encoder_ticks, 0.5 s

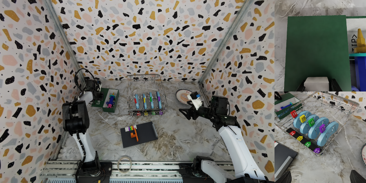R joints -7 60 55 -37 -40 -29, 295 -232 254, 64 57 -51, 66 -75 -1, 80. L joints 9 116 81 -23 8 12, 496 363 81, 57 -5 -82, -9 -100 0, 32. Camera -110 67 870, 64 -1 -77, 1 -100 2
1973,2734,2669,1627,1591,1719,80,2146,3364,2972,1786,2134,2188,32

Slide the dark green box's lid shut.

1973,2734,2669,1627,1591,1719,80,2025,3330,2932,1804,2060,2074,32
